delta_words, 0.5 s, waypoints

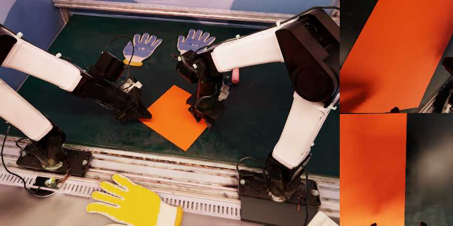R 102 626 475, 2 100 1, 77 -1 -64, 39. L -73 620 496, 74 68 -1, 68 -74 3, 0. Camera 657, 0 78 63, 100 1 0

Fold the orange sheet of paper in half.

R right 2 down 18 near 2 tipnear 1 tipleft 1 close 1 L right 10 down 10 away 3 tipaway 1 ccw 1
